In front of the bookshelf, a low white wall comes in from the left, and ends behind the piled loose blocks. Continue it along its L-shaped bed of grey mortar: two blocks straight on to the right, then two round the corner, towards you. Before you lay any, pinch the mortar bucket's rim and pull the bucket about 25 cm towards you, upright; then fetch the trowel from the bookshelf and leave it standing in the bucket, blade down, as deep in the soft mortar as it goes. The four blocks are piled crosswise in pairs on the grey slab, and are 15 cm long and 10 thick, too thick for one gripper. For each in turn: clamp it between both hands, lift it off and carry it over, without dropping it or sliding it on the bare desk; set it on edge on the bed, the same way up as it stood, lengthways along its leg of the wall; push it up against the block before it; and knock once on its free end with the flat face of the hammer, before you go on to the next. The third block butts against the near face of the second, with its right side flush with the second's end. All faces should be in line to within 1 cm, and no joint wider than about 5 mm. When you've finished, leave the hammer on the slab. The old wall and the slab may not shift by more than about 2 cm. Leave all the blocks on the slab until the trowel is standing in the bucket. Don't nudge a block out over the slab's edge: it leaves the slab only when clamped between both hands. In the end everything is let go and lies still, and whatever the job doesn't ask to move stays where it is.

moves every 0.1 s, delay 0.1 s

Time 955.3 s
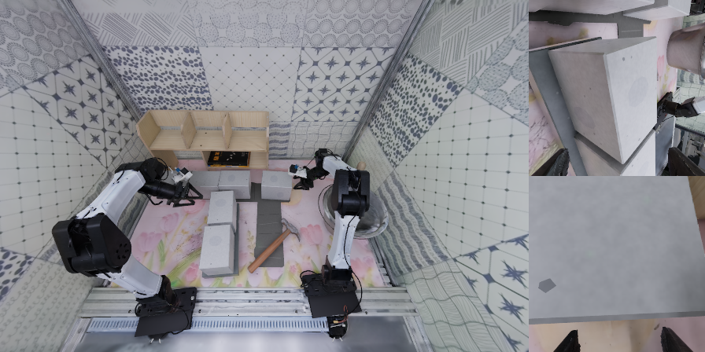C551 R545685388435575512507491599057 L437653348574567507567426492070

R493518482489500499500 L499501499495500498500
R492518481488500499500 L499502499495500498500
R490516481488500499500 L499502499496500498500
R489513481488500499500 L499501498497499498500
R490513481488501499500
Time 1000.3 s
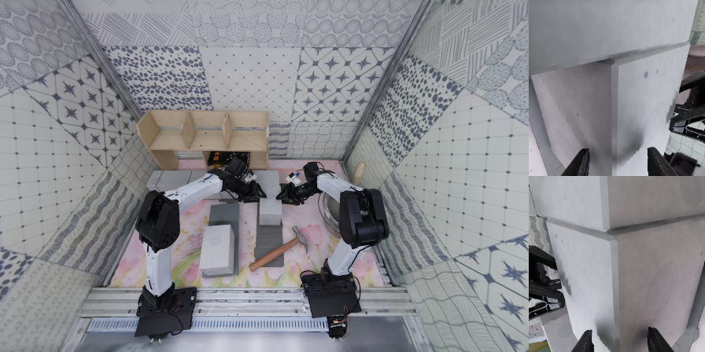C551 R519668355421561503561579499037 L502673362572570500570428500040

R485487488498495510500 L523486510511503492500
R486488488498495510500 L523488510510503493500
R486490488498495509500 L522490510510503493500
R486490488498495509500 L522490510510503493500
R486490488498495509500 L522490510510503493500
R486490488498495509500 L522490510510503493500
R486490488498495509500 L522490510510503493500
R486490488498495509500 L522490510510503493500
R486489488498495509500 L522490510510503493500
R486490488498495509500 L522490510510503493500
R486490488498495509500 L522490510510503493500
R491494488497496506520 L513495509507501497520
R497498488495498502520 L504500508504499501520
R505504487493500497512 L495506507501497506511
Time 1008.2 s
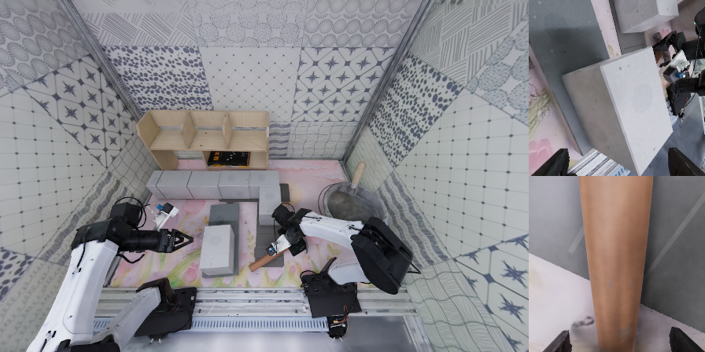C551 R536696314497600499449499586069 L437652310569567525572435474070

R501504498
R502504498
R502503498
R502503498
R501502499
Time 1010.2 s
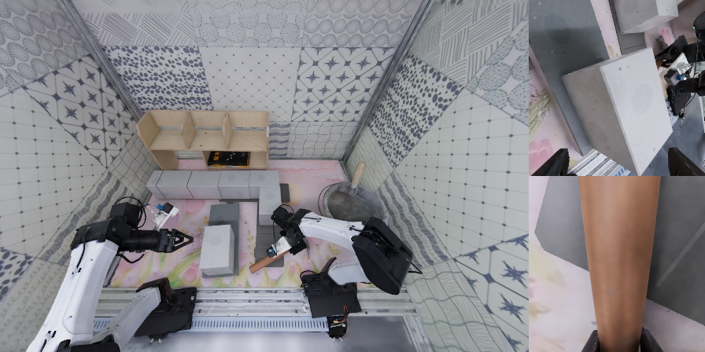C551 R536694311498600495451504587025 L437651310569567525572436474070

R489451501494502525490
R496454501493503526490
R498455501493504527490
R492456503494507527490
R486456506496509527490
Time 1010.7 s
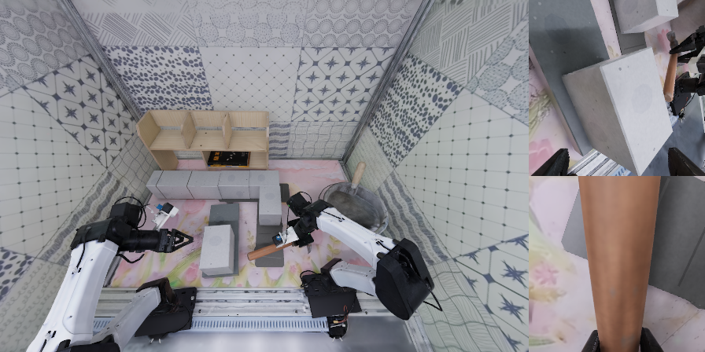C551 R536682312472595489461499592025 L437651310569567525572436474070

R473456509498510528490
R463456512499512529490
R454457508497513529490
R449457505495514530490
R445455506494516530490
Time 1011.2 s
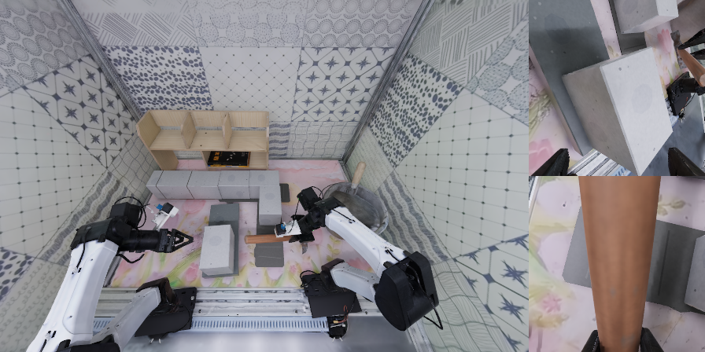C551 R530674313449586490477498597025 L437651310569567525572436474070

R443455506494517531490
R445466510495520525490
R448477514495521520490
R451484515495520516490
R455486518496519514490
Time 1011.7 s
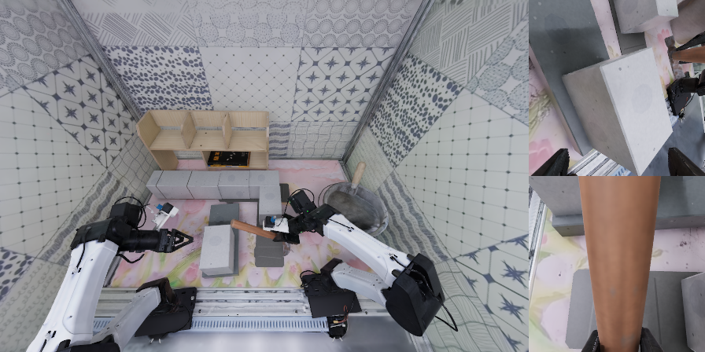C551 R514670311433574495497505600025 L437651310569567525572436474070

R459486519498517513490
R467482518501513512490
R472481514503508511490
R476481511504505511490
R477483507503502510490
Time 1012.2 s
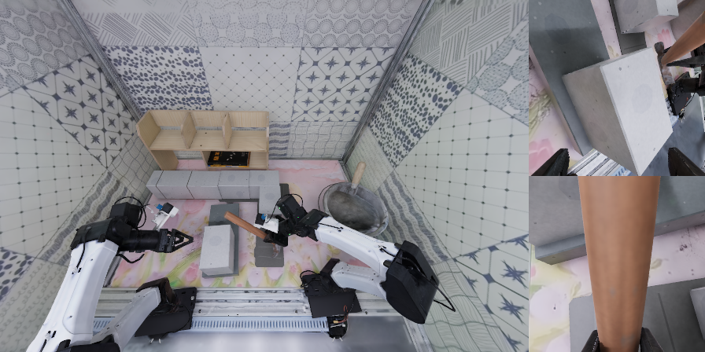C551 R505674312433574500513512598025 L437651310569568525572436474070

R479484505503501509490
R479483505503500509490
R479482505504500510490
R479482505504500510490
R480482505504500510490
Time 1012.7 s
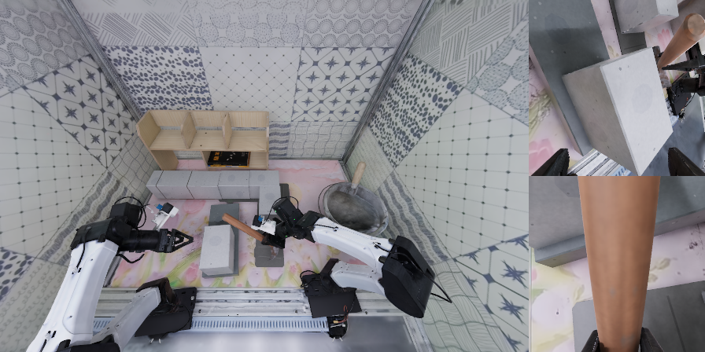C551 R504676310434575498514515598025 L437651310569568525572436474070

R481480507505500510490
R482478509505500511490
R482477510506499511490
R482477509505499511490
R483477509505499511490
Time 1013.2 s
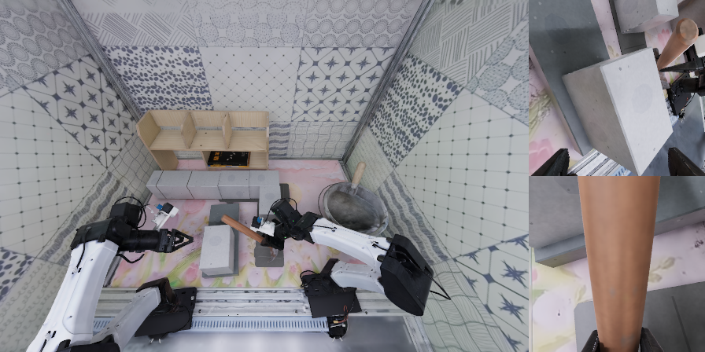C551 R503677310435576498515516598025 L437651310569568525572436474070

R483478509505499511490
R485479507505499510490
R488482505504499508490
R491485503503499506490
R494488502502499504490
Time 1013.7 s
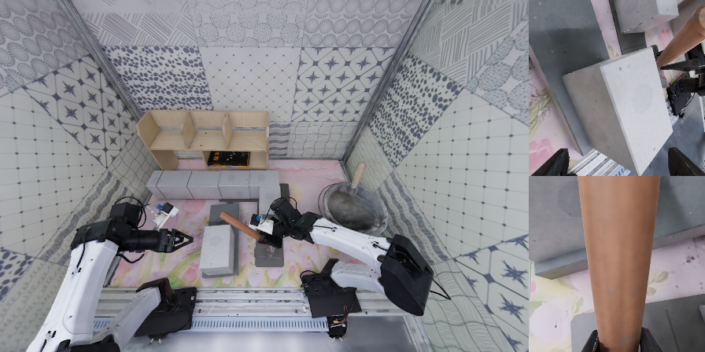C551 R500675312430572500514513598025 L437651310569568525572436474070

R496492501
R499497500
hold
R501501500
R501502500
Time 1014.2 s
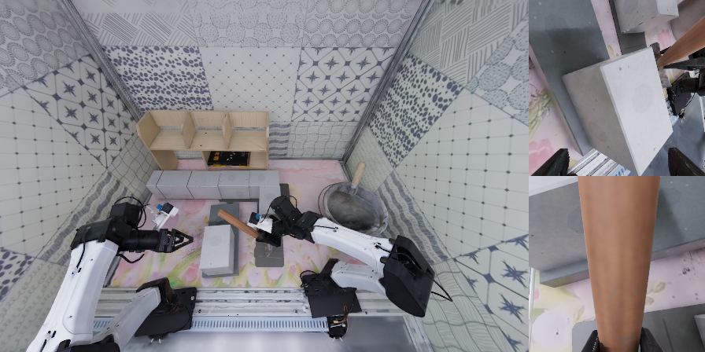C551 R498672312428569501513512598025 L437651310569568525572436474070

R501502500
R501502500
R501502515506494500490
R501501529512488500490
R501500542517483499490
R502500547520480499490
R502503513509488499490
R502506485500499499490
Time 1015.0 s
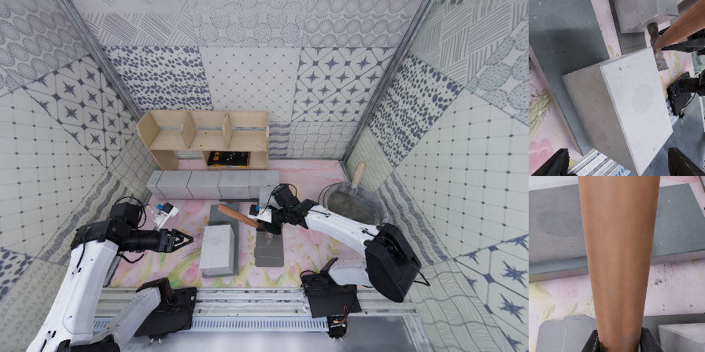C551 R499671322427569498501504600025 L437651310569568525572436474070

R504504481497511499490
R509503476491518499490
R519504483487524496490
R527508492486528494490
R533508503487530493490
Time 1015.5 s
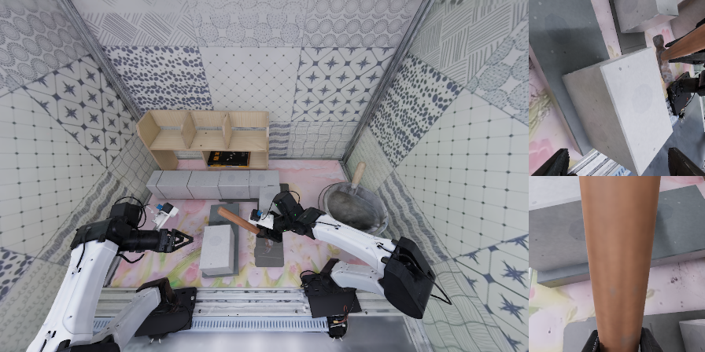C551 R499668315425567502511508599025 L437651310569568525572436474070

R537509507488531492490
R538504511489532493490
R539500515491533494490
R539498515491533495490
R538496515492532495490
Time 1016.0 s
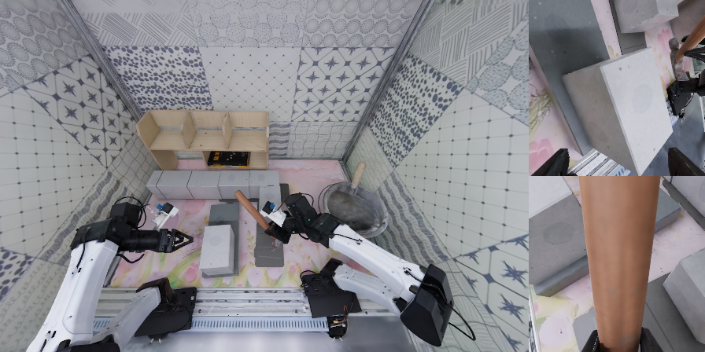C551 R508662317429568520542518589025 L437651310569568525572436474070

R538496515492532495490
R538493515493532495490
R538490516494532496490
R538490515494532496490
R539490515494533496490
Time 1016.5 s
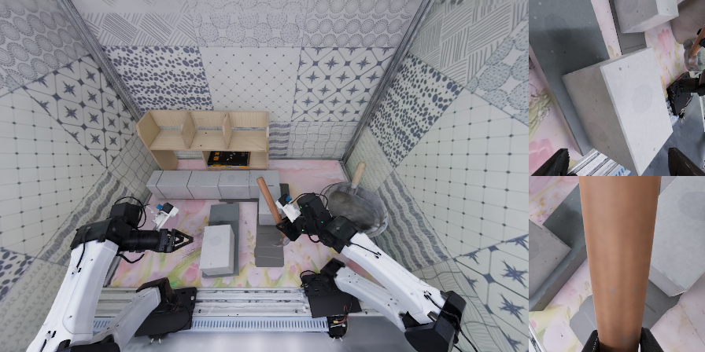C551 R519657320440570537570524568025 L437651310569568525572436474070

R540491514493533496490
R541491514493534496490
R542490513494534496490
R541493513493533495490
R540496513492533494490
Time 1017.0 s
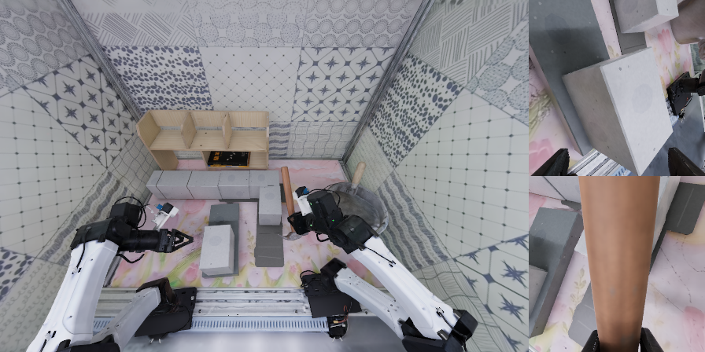C551 R529651324455574550588528538025 L437651310569568525572436474070

R541496512491533493490
R542495511492533493490
R541493510493532493490
R541493509493530493490
R532504503490520492490
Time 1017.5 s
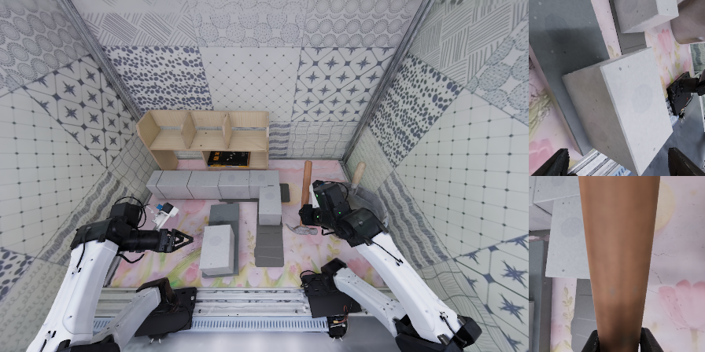C551 R539645328474579555596529504025 L437651310569568525572436474070

R524514498488511492490
R516532489484500489490
R512543483481494487490
R510550479480488486490
R510556476478486484490
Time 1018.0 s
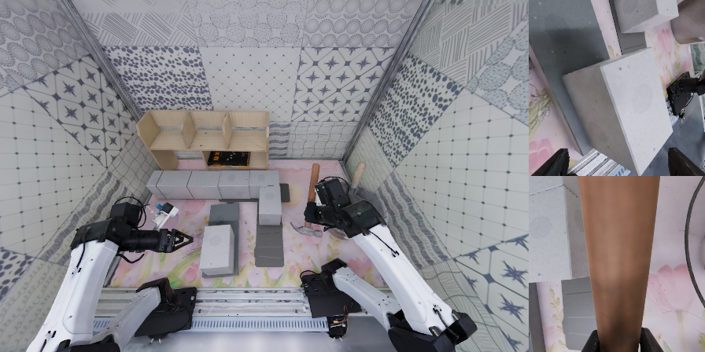C551 R543649327481587546597524494025 L437651310569568525572436474070

R509556476479484484490
R508555477480482484490
R508554477480481484490
R507553478481481485490
R506552481483482485490
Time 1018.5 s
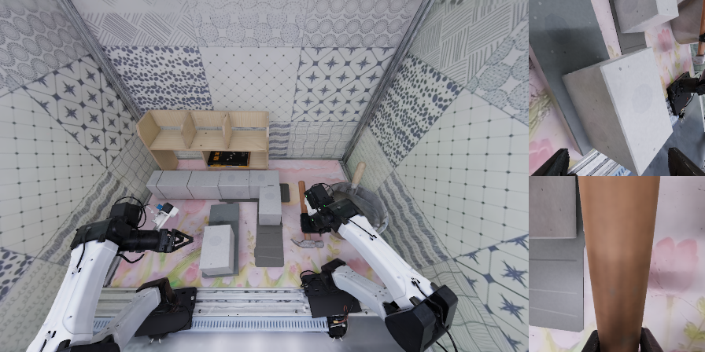C551 R543666320486596523599513508025 L437651310569568525572436474070

R506549483485484486490
R508538485488488488490
R510533488491491490490
R512531489493494491490
R512532488493495491490
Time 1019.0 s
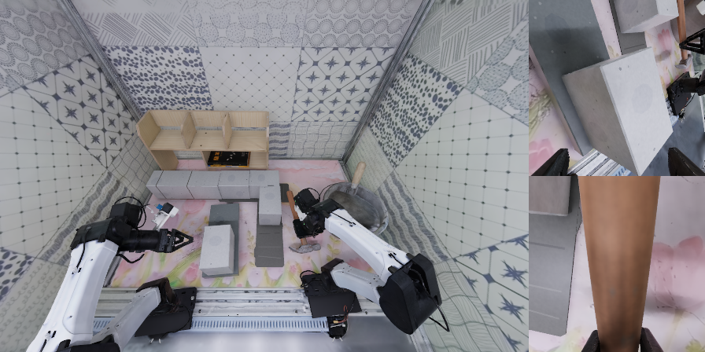C551 R541678319489599513597508522025 L437651310569568525572436474070

R513531485492495490490
R514526485492496490490
R516523483491497490490
R519521480490498489490
R522521476489498489490
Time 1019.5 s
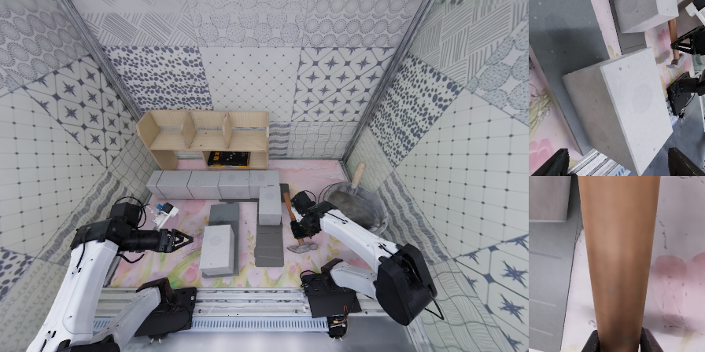C551 R539684320488598513596508525025 L437651310569568525572436474070

R523521473489498488490
R524522472488498488490
R523519474489498488490
R522516476489498489490
R521515478490498489490
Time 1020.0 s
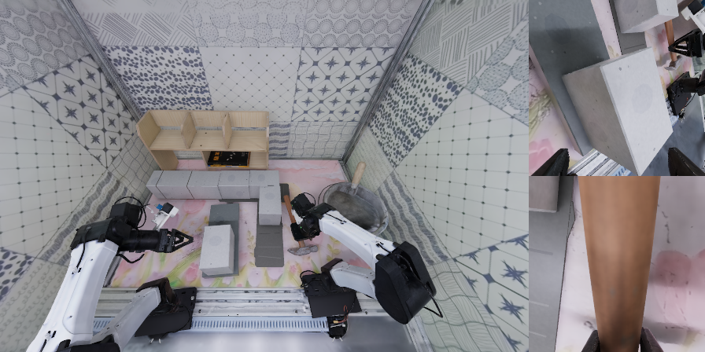C551 R540687319489599511596508525025 L437651310569568525572436474070

R521514478490498489490
R521514478490498489490
R521514477490498489490
R520512479491498490490
R516508483493499492490
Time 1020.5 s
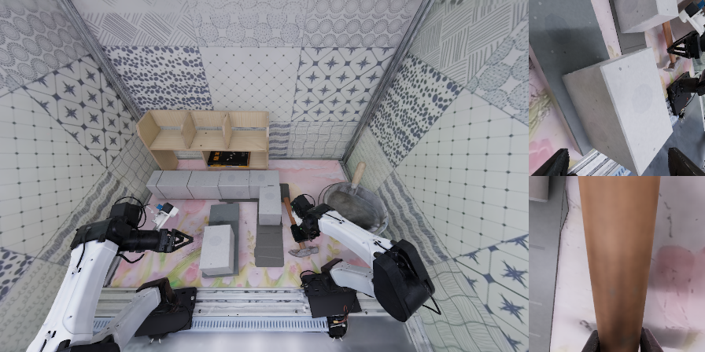C551 R541689317492599507596506526025 L437651310569568525572436474070

R511503489495500494490
R507501494497500497490
R504500497
hold
hold
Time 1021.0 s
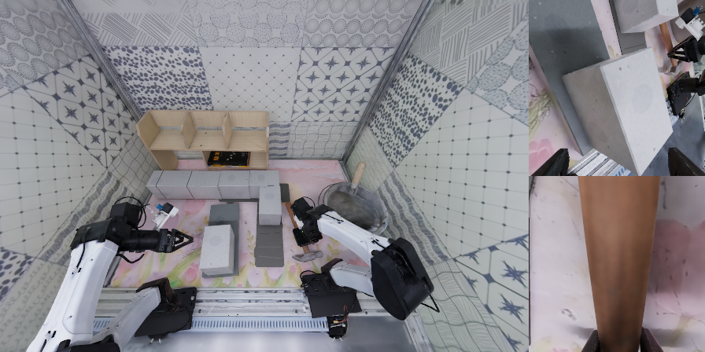C551 R545690313498600502596502527025 L437651310569568525572436474070

hold
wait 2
R497508505502501501490
R495515509504501502490
R495520509504501502490
R495519508503501502490
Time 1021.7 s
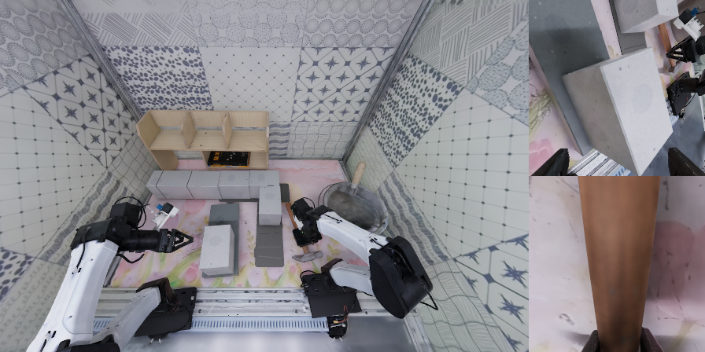C551 R545693313498600502596502527025 L437651310569568525572436474070

R496514507503501502490
R497510505502501501490
R500507500501501500531
R502505496499501499531
R503495494498501499526
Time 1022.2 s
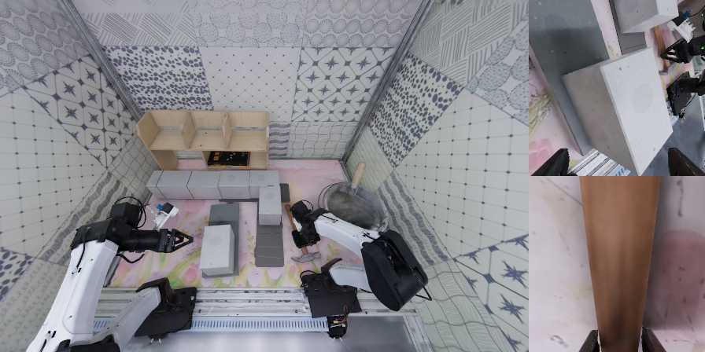C551 R544697314497600503596502527041 L437651310569568525572436474070

R504487492
R499475494499501501500
R493466499500502504500
R482465501500504508521
R474468500500506511521
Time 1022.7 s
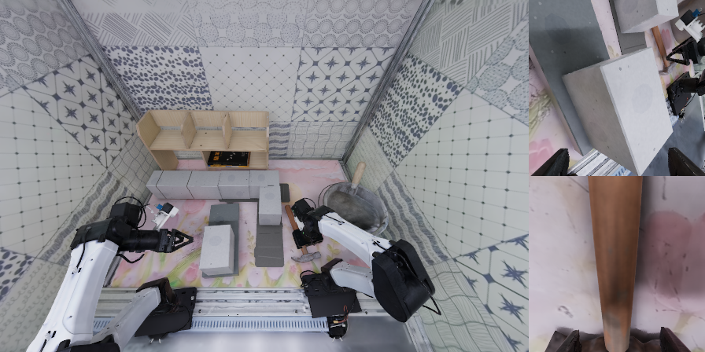C551 R545689313497600502596502527059 L437651310569568525572436474070

R465473496499506514512
R459475495500506517500
R454476498501506519500
R452476501502507521500
R450475501501507521500
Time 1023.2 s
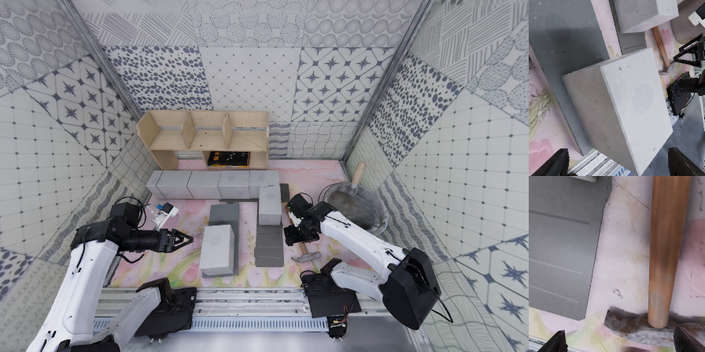C551 R533679311482598503596517523075 L437651310569568525572436474070

R448473501501506522500
R447473500500505522500
R446474500499505522500
R444476499497505521500
R442477499496505521500
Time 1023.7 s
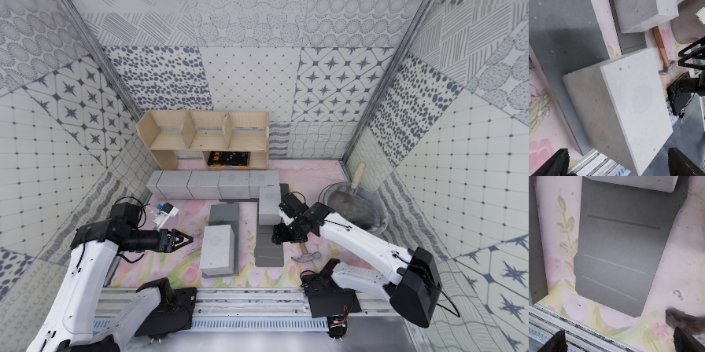C551 R518671310463593503591536519075 L437651310569568525572436474070

R442477500496504521500
R442476500497504522500
R442473500497504523500
R442470499497504524500
R442469499497504524500 L503504499495499496500
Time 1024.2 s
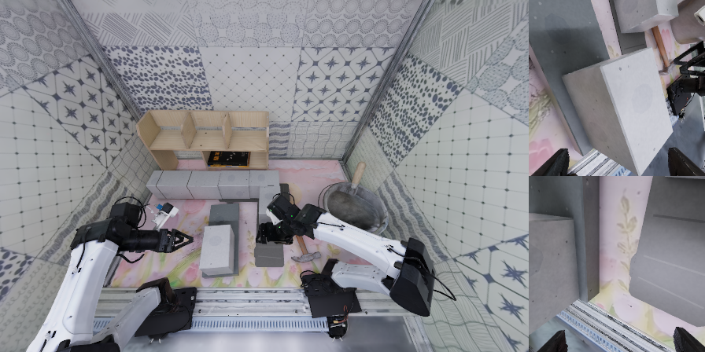C551 R502665307447585500584553514075 L437651310569568525572436474070

R442468498497503524500 L506507498489498492500
R443468497497503524500 L509510497483496487500
R444467497497503523500 L512511495479495484500
R447470496497502522500 L514512493478495483500
R450473494496501520500 L513511492478496483500
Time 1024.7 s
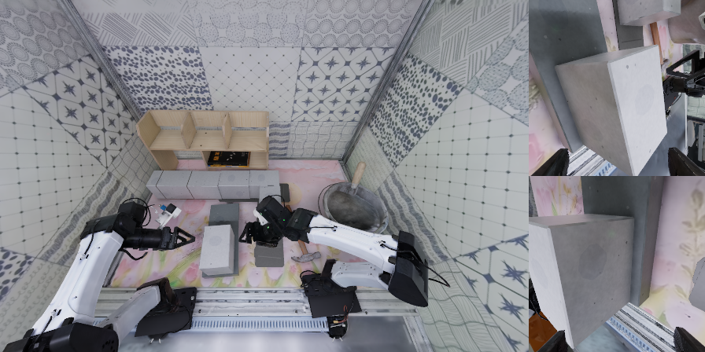C551 R486659305432573498572568509075 L439656309574565516567427487070

R461478496497500516500 L511508493483497487500
R472481497499500512500 L508504494488498490500
R480483500500500510500 L506500495494498494500
R483483500501500509500 L505499495496498495500
R484485501501500509500 L505499494496499495500
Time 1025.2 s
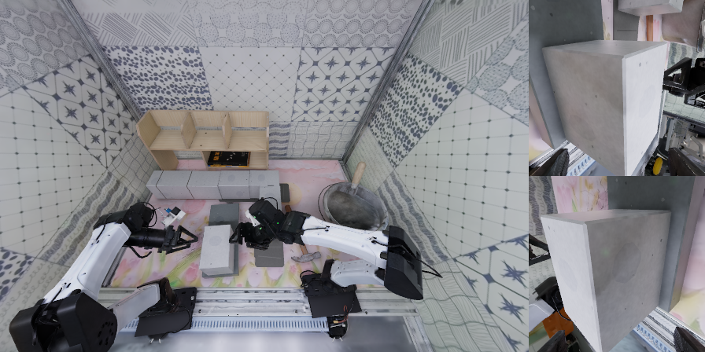C551 R479656303426567496567574505075 L441660308580560509560420500070

R485485501502499508500 L505499494496499496500
R485486501502499508500 L505499495496499496500
R486487500502499507500 L504499495497499497500
R481494502502500507500 L509502501500498498500
R478502504503502505500 L514506506502498499500
